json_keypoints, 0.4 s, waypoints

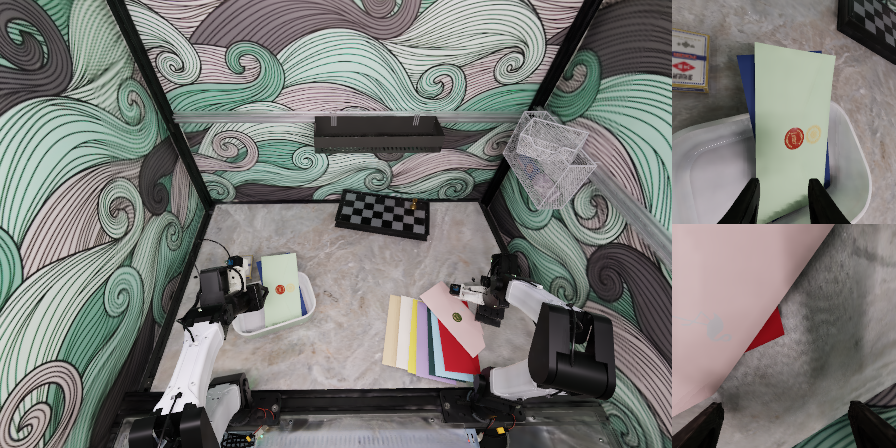R 268 -398 34, 29 -20 -94, 89 -32 34, 90. L 267 277 122, 65 -31 -70, -4 -92 38, 36. Camera -151 66 890, 66 -1 -75, -1 -100 0
{"right": {"points": [233.7, -373.4, 146.6, 219.6, -380.1, 15.6, 316.7, -415.0, 52.8]}, "left": {"points": [189.3, 315.2, 205.6, 265.7, 251.6, 132.7, 267.8, 303.3, 111.4]}}

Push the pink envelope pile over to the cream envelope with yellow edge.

{"right": {"points": [197.9, -370.4, 137.9, 160.5, -367.2, 11.2, 261.2, -409.5, 28.7]}, "left": {"points": [182.9, 313.8, 254.8, 263.3, 263.0, 176.4, 260.1, 316.5, 158.7]}}
